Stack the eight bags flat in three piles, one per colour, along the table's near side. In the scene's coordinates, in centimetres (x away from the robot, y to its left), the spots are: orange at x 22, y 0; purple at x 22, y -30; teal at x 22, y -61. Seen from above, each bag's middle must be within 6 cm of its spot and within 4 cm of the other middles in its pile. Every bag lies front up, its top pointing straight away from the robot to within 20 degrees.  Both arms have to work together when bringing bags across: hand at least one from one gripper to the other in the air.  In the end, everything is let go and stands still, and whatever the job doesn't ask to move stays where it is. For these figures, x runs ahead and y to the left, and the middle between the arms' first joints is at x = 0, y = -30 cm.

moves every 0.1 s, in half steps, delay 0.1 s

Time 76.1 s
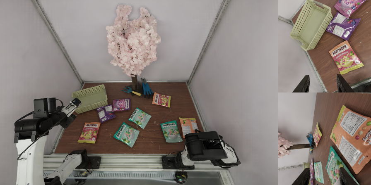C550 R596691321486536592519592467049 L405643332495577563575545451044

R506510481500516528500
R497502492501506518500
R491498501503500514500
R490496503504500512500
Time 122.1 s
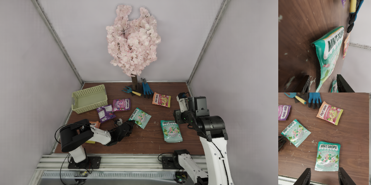C550 R555642331490578562599500516046 L489711350546549574527413541044

L513506505
L514508512500502500500
L519506518
L524506527
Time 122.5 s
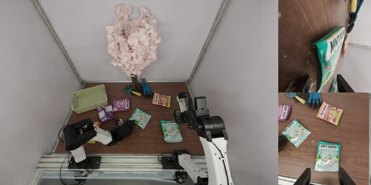C550 R555642331490578562599500516046 L490712351546548575526412541044

L527506530
L529506531499506504500
L531504530499506504500
L527504519499508504500
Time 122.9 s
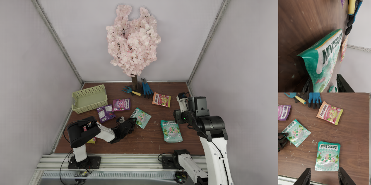C550 R555642331490578562599500516046 L493712357545547576523412540044

L522504511497508503500
L514504503496508505460
L513502501496506505460
L513498501499506504478
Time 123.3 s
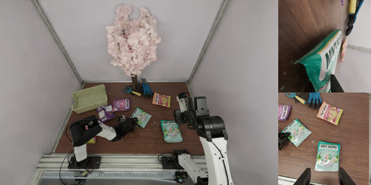C550 R555642331490578562599500516046 L494713359545548575524412541020

L513494499499506502485
L513490499499506502485
L513484499499506502485
L512472496499506502490
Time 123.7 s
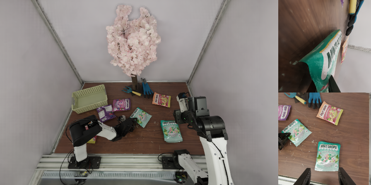C550 R555642331490578562599500516046 L494713359545548575524412541016

L509458495499506502490
L507430492499506502490
L508404490500506500490
L512394492503506497490
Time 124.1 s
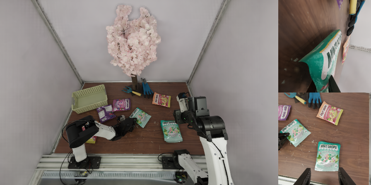C550 R555642331490578562599500516046 L493710358544551574528414543016

L514394493505506493490
L514428493504506495490
L514456493503506497490
L515468495503504497490
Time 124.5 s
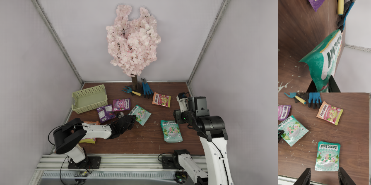C550 R555642331490578562599500516046 L492700357544550574527414543016

L518464499504504495490
L519460501505504493490
L521458502506504491490
L521458502506504490490
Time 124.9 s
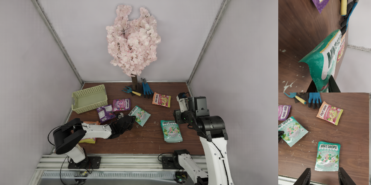C550 R555642331490578562599500516046 L492701357543552574529415544016

L517466500506504491490
L511480500504504495490
L506492500
L504496500
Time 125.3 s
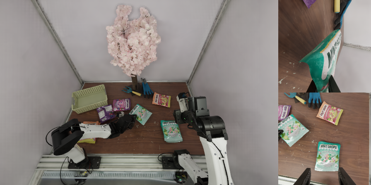C550 R555642331490578562599500516046 L494696357546549574527413541016

L502498501
hold
hold
hold
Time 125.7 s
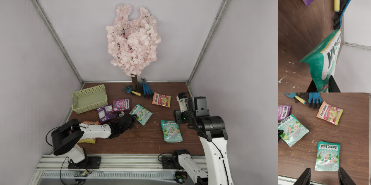C550 R555642331490578562599500516046 L494696357546549574527413541016

hold
hold
hold
hold
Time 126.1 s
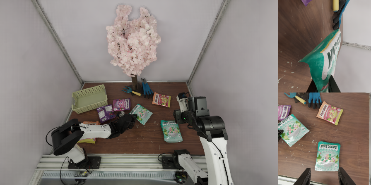C550 R555642331490578562599500516046 L495696357547548574526412540016

hold
L508482497499504502490
L517462494499508502490
L552448482503528503490
L583440471505544504490
L615460449505566509490
L633482433506582513490
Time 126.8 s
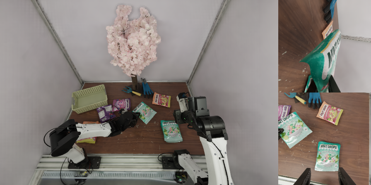C550 R555642331490578562599500516046 L503686356557545569530411534016

L645508423502590516490
L648532415500594517490
L648536415496590511490
L648528415492588503490
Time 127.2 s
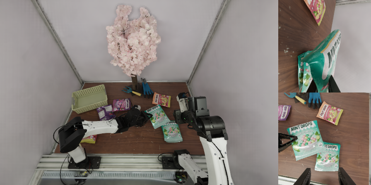C550 R555642331490578562599500516046 L525682347579544543542411516016

L635534423490576498490
L618544427490568494490
L576564440489550496490
L544576455490534498490
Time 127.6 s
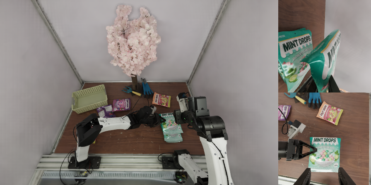C550 R555642331490578562599500516046 L546685339590542512542409503016

L522554472494520500490
L515526484497512497490
L511510489499510497490
L510508491499508497490
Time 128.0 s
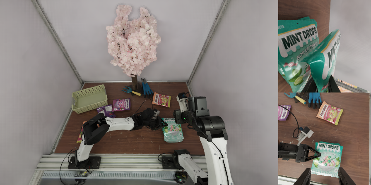C550 R555642331490578562599500516046 L549692335590543502543410502016

L508512490498506499490
L507512492498506499490
L507512494
L506512496
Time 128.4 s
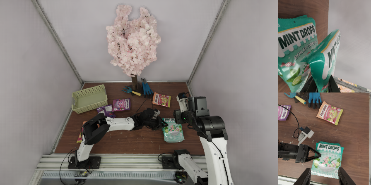C550 R555642331490578562599500516046 L550692335591542501542409501016

L503506497
hold
L501496498
L501496498
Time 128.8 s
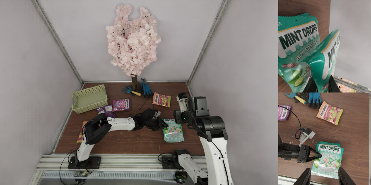C550 R555642331490578562599500516046 L550693334591543499543409501016

hold
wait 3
L500508506500490500490
L500518511500482500490
L500528511500484500490
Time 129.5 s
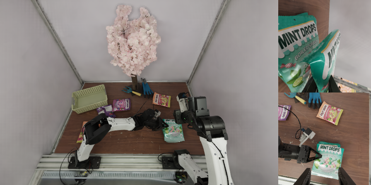C550 R555642331490578562599500516046 L551693334591542500542409501016

L494542509497486503490
L491560507496490505490
L486570507495492507490
L487564506495492507507
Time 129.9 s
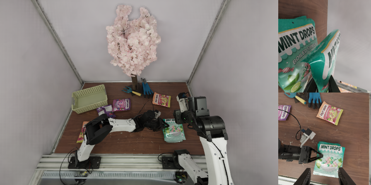C550 R555642331490578562599500516046 L552694334592540504540408501016

L488552504496494505500
L491532505497494503514
L493522506497494503500
L494520504496494505500
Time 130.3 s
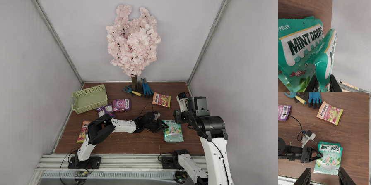C550 R555642331490578562599500516046 L552698334592539504539408501024

L492528503494494509496
L488530502494494510505
L487530501494494510506
L471530501494494510505
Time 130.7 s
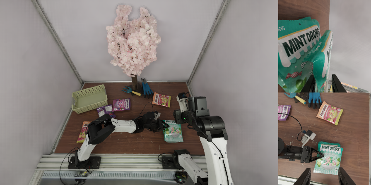C550 R555642331490578562599500516046 L552697335592538504538408501030

L457530500494494510500
L438530499494496510500
L424520495494496509500
L428494501498496506500
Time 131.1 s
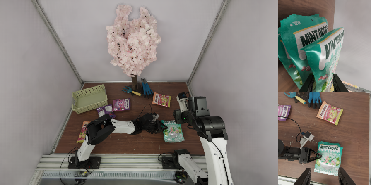C550 R555642331490578562599500516046 L548701333591541504541409502032

L435480506
L450454506499496502505
L456440502499498504505
L461434501497498507510
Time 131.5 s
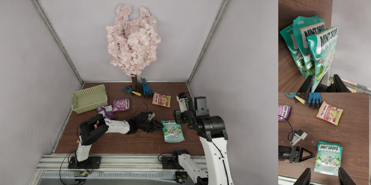C550 R555642331490578562599500516046 L541695333592538505538408502035

L461442500495498513508
L467466502492496514500
L473482502491496516500
L475508503491496516500
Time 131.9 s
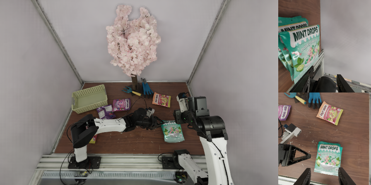C550 R555642331490578562599500516046 L540681333593535505536407500044

L475520503491496516500
L477520504492496514500
L478516506493496512500
L478514506496496511500
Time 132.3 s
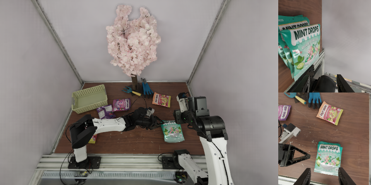C550 R555642331490578562599500516046 L539681333592538505538408501044

L480510507496496509500
L483508506497496507500
L486506503498498506500
L491508501
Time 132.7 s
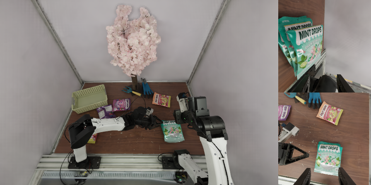C550 R555642331490578562599500516046 L537681333591541505540409503044

L496512500
L498510499
L498508499
L498508499
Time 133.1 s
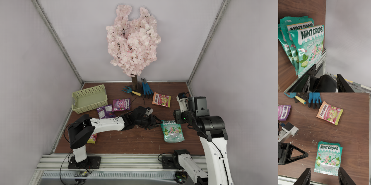C550 R555642331490578562599500516046 L537682333591542505542409503044

L498506499
L500506500
L500504500
hold
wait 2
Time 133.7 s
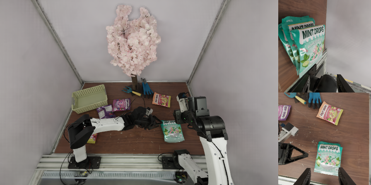C550 R555642331490578562599500516046 L536682333591542505542409504044

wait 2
L495478502
L488454504499498502500
L458426509500492506500
L432398514498486510500
R488488504499500504500 L397382519499478513500
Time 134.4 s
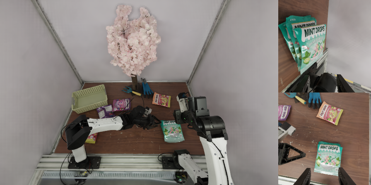C550 R555642331490578562599500516046 L533679333589545506545411505044

R477476510500500506500 L374390518498474516500
R442490520498500516500 L358412514495470522500
R417516529493502523500 L351430511492470525500
R393550535488506530500 L353438507492468525500
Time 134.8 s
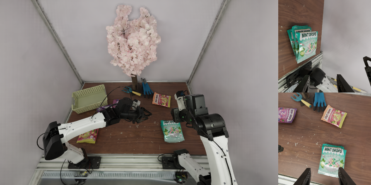C550 R549640332484577562598505520046 L514658337586547518546412510044

R382564541488514534500 L352434503494468521500
R375568542490522535500 L354426497495466517500
R370560545494528536500 L353422495496466516500
R367556548496534537500 L354420493498464514500
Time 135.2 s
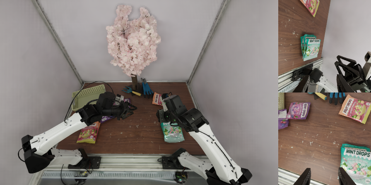C550 R529652335473580553596519521046 L492643339579551533548414517044

R366552549498538538500 L353424490499462513500
R363548551498542538500 L353430486501458513500
R361548552500544539500 L351434483503454514500
R358546553501546541500 L362442485503454514500
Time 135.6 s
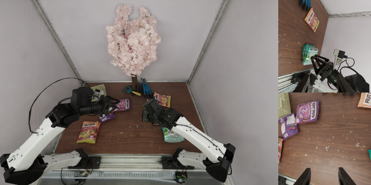C550 R508664340468580552594532508046 L469627339570550551545414522044

R359546551502548544500 L371450489503454514500
R357540550502550548500 L395468494501460513500
R356536548502550553500 L415480496499466513500
R352530546504550560500 L448498496496478511500
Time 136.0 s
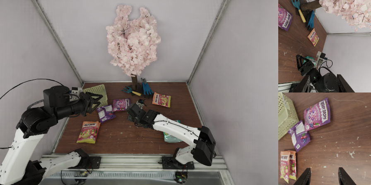C550 R485675346466576556588547489046 L451615338555548568542413526044

R345518548505552567500 L470504499494488509500
R340512543504552577500 L486508498494494504500
R339512541502552581500 L491506501497496503500
R359520534500546580500 L494502500
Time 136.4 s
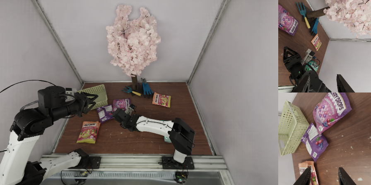C550 R462685350460567563568567471046 L446615337549550571543415530044

R375524527500542575500 L496502500
R412524521501534561500 L496500500
R435522517502526548500
R462504513504518532500
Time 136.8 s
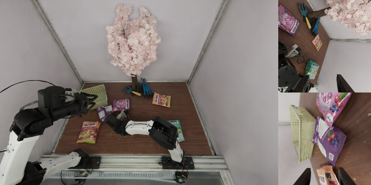C550 R445694353453556569539583460046 L446615337549551571543415531044

R479494509504512521500
R488492504504508510500
R491498501502504505500
R494504498
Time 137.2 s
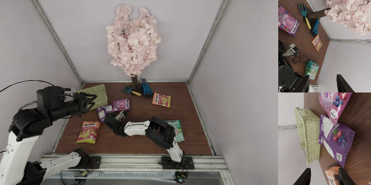C550 R442693355451550572528587459046 L445615337548551571543415531044

R494506498
R496506499
R496506499
hold
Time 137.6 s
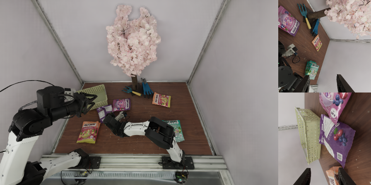C550 R442693354451549572527587459046 L445615337548551571543415531044

hold
hold
hold
hold
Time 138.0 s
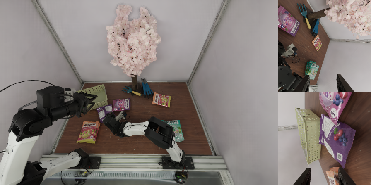C550 R441693354452549573527587459046 L445615337548551571543415531044

hold
R494522493
R487542488
R489562489
R494572493
R502560501
R505554504
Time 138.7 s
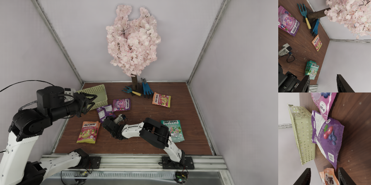C550 R439702353451550572528587459046 L445615337548551571543415531044

R504542506
R504534506
R506528507
R507526509
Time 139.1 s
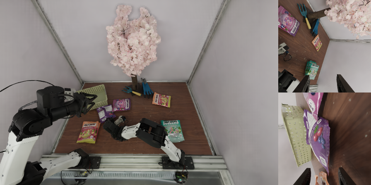C550 R438708353451549572527587459046 L445615337548551571543415531044

R506524511
R506524513
R500522515499500497500
R497518523
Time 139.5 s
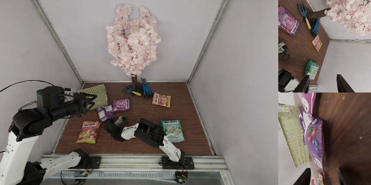C550 R438711353451549572527587459046 L445615337548551571543415531044

R492510531
R490510537
R488508536
R487508533
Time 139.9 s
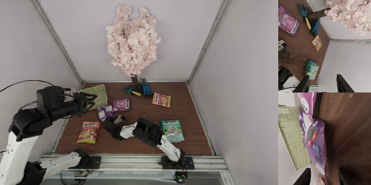C550 R435711357452548573525588459046 L445615337548551571543415531044

R493510523499496493500
R500512517499496493500
R505518509497496492500
R506518507497496492500
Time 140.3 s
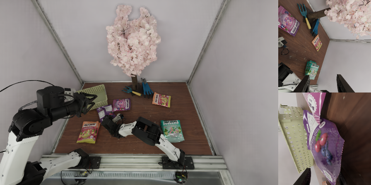C550 R433710361451546574524589460046 L445615337548551571543415531044

R508516507497496492500
R508516507499496493500
R508514507499496493500
R509514504499496493489
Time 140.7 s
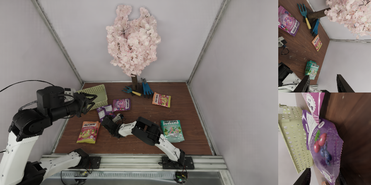C550 R433711361451547574524588460046 L445615337548551571543415531044

R511514500498498495489
R511508494498498495483
R511506489498498495489
R511502489499498497483
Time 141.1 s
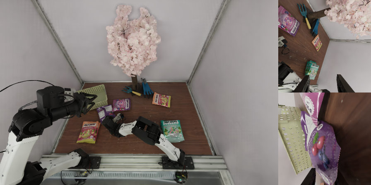C550 R433712361452549573526587459028 L445615337548551571543415531044

R508494490500498500488
R508492490500498500479
R508488490500498500483
R508488490500500500485
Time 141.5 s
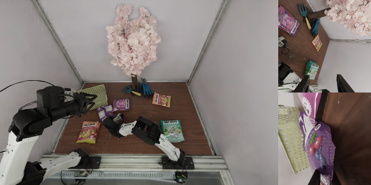C550 R434712361452549573527587459016 L445615337548551571543415531044

R510486491499500497485
R510472491499500497485
R513458490
R516430487
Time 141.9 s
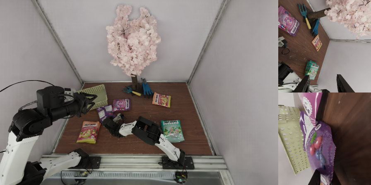C550 R434712361452549573527587459016 L445615337548551571543415531044

R517404485
R514390486
R507382488505500509490
R499396491506500513490
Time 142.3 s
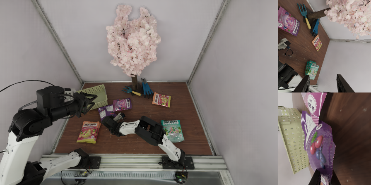C550 R437708359455554571533584457015 L445615337548551571543415531044

R494412493507500516490
R491426496507500516490
R491432496507500516490
R491432496507500516490
